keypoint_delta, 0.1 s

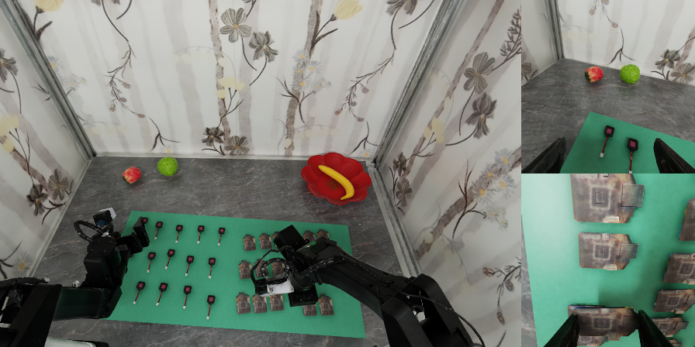R 126 820 302, -4 100 4, -13 -5 99, 51. L -357 747 462, -15 23 96, 97 -15 18, 84. Camera 874, 3 74 67, 100 -4 0

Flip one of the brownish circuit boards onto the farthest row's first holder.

R507479489477503538473488514 L503481493540521480552550504
